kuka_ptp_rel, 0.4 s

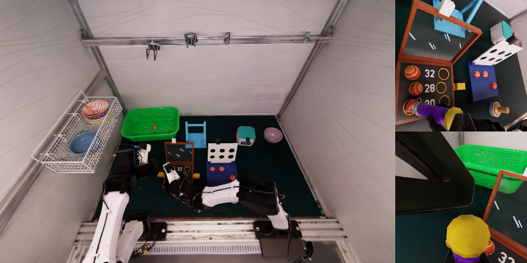R joints 77 120 71 31 40 13, 230 207 144, 79 56 -26, 58 -82 -1, 21. L joints 4 45 42 -43 37 -18, 233 222 217, 60 -56 -57, -11 -77 63, 0. Camera -129 57 874, 65 0 -76, -1 -100 -1

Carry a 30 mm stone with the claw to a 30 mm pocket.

R: GRIP(0.0)
L: PTP_REL {A1 0.27, A2 0.14, A3 0.02, A4 0.05, A5 0.17, A6 0.21}
